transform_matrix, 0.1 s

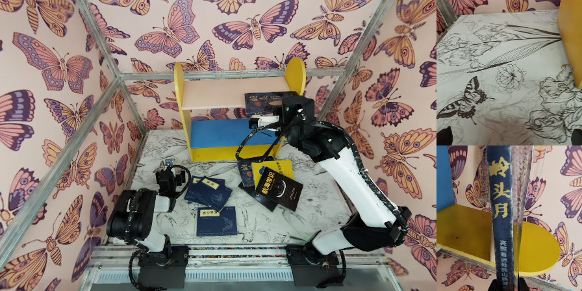R 374 -145 464, 95 -2 -32, 32 12 94, 14. L 374 318 79, 90 16 -40, 13 -99 -11, 94. Camera -126 66 883, 64 1 -77, -1 -100 -2
right matrix: -0.018 0.320 0.947 0.374 0.993 0.117 -0.021 -0.145 -0.117 0.940 -0.320 0.464; gripper: 0.014
left matrix: 0.413 0.127 0.902 0.374 -0.046 -0.986 0.160 0.318 0.910 -0.107 -0.401 0.079; gripper: 0.094

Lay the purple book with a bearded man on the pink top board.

right matrix: -0.131 0.242 0.961 0.414 0.991 0.036 0.126 -0.126 -0.004 0.970 -0.245 0.493; gripper: 0.000
left matrix: 0.412 0.127 0.902 0.374 -0.046 -0.986 0.160 0.318 0.910 -0.107 -0.401 0.079
